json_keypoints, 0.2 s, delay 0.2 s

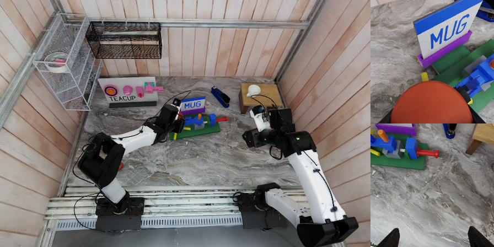R 228 -254 224, 57 19 -80, 31 -95 0, 79. L 377 62 118, 71 -31 -63, -42 -91 -2, 66. Camera -180 50 950, 54 -3 -84, -3 -100 2
{"right": {"points": [160.1, -276.7, 320.1, 213.0, -207.1, 224.1, 243.7, -301.1, 223.8]}, "left": {"points": [291.9, 99.1, 194.5, 358.6, 22.4, 117.5, 394.8, 100.8, 119.2]}}

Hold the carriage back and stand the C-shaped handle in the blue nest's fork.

{"right": {"points": [160.2, -276.7, 320.2, 212.9, -206.8, 224.2, 243.8, -301.4, 223.8]}, "left": {"points": [291.5, 99.1, 193.7, 354.9, 17.2, 115.3, 396.3, 107.4, 117.4]}}
